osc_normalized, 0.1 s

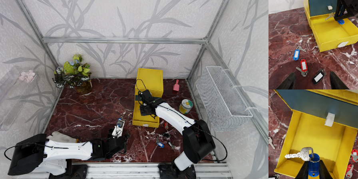R 340 -144 122, 44 6 -90, 17 -98 2, 21. L 200 13 122, 80 -30 -52, -35 -94 -1, 64. Camera -108 -49 898, 63 -1 -78, 0 -100 1

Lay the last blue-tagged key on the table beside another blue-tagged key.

[0.003, 0.000, 0.006, 0.000, 0.000, 0.000, 0.61, 0.000, 0.000, 0.000, 0.000, 0.000, 0.000, -0.40]
